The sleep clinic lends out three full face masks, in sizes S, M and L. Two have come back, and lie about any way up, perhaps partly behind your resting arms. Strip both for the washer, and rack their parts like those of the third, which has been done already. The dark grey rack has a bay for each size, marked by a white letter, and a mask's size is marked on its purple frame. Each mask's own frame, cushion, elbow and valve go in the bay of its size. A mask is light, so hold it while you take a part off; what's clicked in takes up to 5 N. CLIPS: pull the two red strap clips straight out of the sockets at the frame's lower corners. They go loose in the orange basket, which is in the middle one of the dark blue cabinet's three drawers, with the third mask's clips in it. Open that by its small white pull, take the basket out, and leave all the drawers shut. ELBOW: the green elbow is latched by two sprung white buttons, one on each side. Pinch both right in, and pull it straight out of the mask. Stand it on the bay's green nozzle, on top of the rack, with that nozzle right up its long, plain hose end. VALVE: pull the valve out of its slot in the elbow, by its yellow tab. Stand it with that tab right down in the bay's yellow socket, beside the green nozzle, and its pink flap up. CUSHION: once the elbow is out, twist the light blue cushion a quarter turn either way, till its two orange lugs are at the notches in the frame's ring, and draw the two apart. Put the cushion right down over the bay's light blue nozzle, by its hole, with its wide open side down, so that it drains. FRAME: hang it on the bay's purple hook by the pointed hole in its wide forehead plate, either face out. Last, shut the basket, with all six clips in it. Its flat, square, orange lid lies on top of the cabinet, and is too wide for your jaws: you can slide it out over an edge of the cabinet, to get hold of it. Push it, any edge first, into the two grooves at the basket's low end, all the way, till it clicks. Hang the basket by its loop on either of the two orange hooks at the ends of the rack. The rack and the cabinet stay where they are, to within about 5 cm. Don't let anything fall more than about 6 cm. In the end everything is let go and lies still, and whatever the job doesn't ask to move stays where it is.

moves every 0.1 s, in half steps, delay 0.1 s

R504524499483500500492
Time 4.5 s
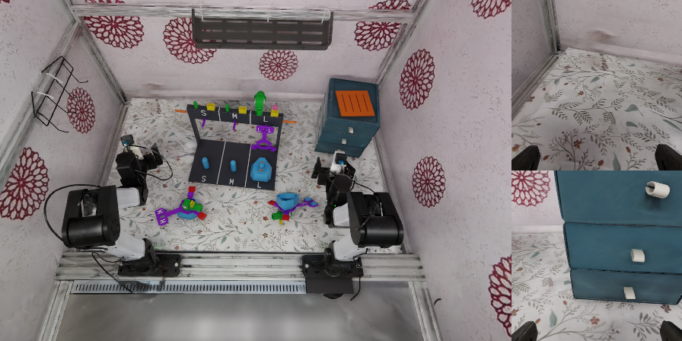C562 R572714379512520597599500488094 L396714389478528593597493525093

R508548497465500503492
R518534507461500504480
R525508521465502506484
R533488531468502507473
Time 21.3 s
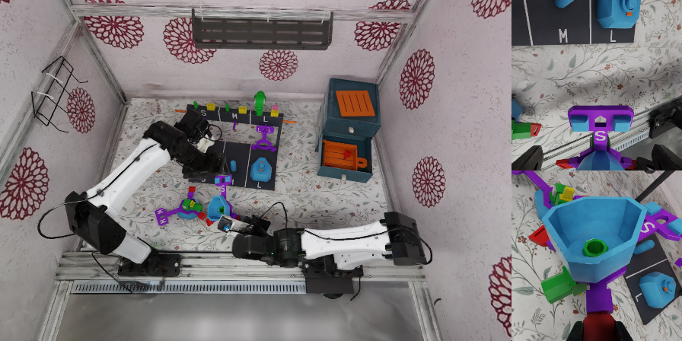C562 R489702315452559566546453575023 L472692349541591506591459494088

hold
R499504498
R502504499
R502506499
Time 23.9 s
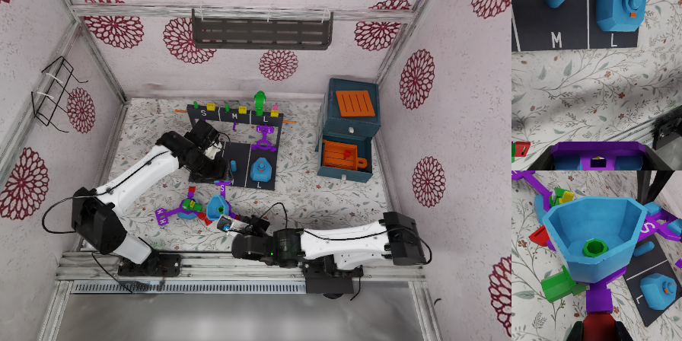C562 R489702315452558566548454575023 L477701349541591508591459495063

L500498500500500500460
R507504500499498496490 L482504513507500510490
R514510499501498492490 L466510528514500519490
R520512500502500489490 L460514530515498521490
R527516500501502484490 L453516535518498524490
R534510495500502487490 L460514530515498521490
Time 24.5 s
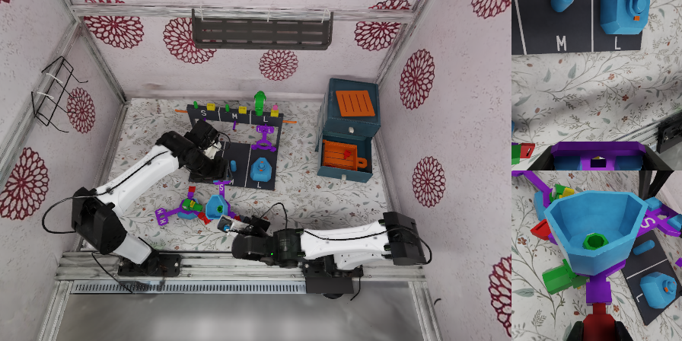C562 R489703315453559566547453575023 L475702351538592511593463494063

R539504489501502492490 L473510520511500514490
R540496483499500496490 L488502511505502506490
R542492479500498497490 L495500506
R533498488 L496498505
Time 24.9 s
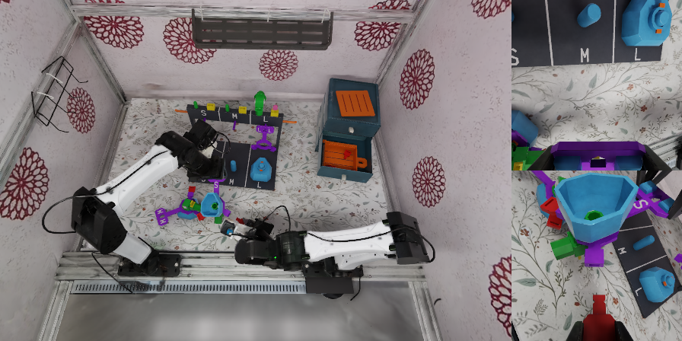C562 R492702313453559565546453575023 L471704353530594516595471493063

R526506495500500493490 L498496504
R522512503501502492490 L498496504
R521512505501502492490 L500496503
R520510503501502492490 L501496502
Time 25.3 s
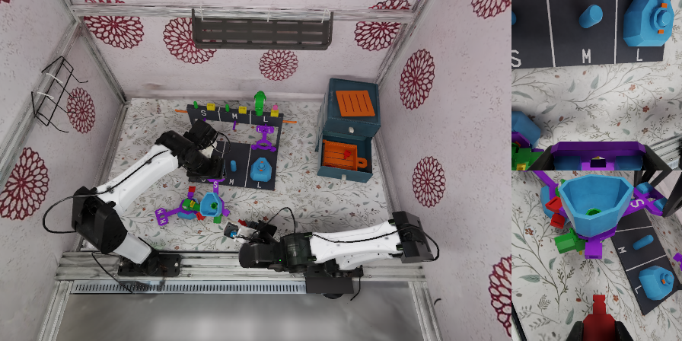C562 R494701311452559565545453576023 L470704354529594516596472492063

R517510502500502493490 L502494499
R514506502501502494490 L503494500
R511504502 L503494500
R506502501 L502494499
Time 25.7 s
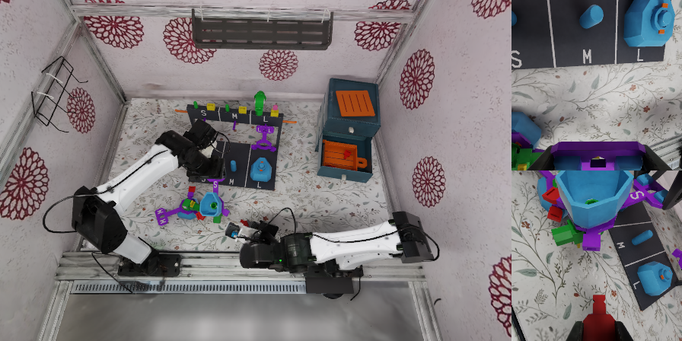C562 R496702311454560566545452575023 L470704354529594516596472492063

L502496499
hold
hold
R520508510489494486490
R542518519480488473490
